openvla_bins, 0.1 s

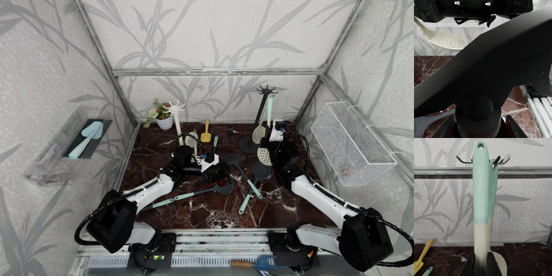R 278 -45 761, 0 -80 61, 100 -1 -1, 13. L 66 144 724, 99 12 12, -1 77 -64, 49. Camera 869, -1 -64 -77

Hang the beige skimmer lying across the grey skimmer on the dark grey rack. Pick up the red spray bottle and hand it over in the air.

126 129 127 127 130 130 0 128 128 128 128 128 128 20
